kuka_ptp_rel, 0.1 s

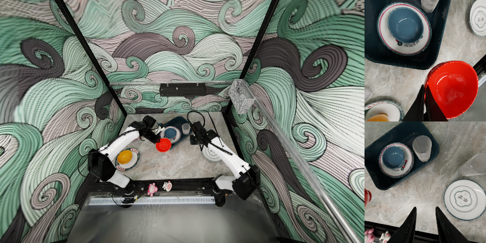R joints 30 74 69 -56 6 22, 275 -158 207, 47 15 -87, 13 -99 -10, 37. L joints -26 91 80 -62 13 8, 289 113 177, 14 -34 -93, -61 -77 19, 5. Camera -135 -70 894, 65 0 -76, -1 -100 -1

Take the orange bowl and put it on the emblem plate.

R: PTP_REL {A1 2.81, A2 1.09, A3 0.21, A4 1.29, A5 1.63, A6 2.54}
R: GRIP(37.0)
L: PTP_REL {A1 -1.75, A2 1.76, A3 1.22, A4 0.73, A5 -0.54, A6 -1.71}
L: GRIP(0.0)
